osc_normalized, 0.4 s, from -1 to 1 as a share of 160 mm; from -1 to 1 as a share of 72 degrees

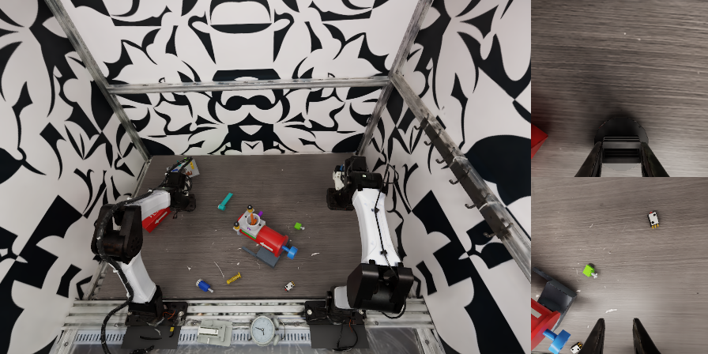R 302 -315 216, 33 9 -94, -1 -99 -10, 23. L 422 275 27, 40 2 -92, 8 -100 1, 31. Camera -133 -87 921, 62 1 -78, 0 -100 -2

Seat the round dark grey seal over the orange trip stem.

[0.000, 0.000, 0.000, 0.000, 0.000, 0.000, 0.51, -0.065, -0.107, 0.364, 0.002, 0.010, -0.050, 0.99]
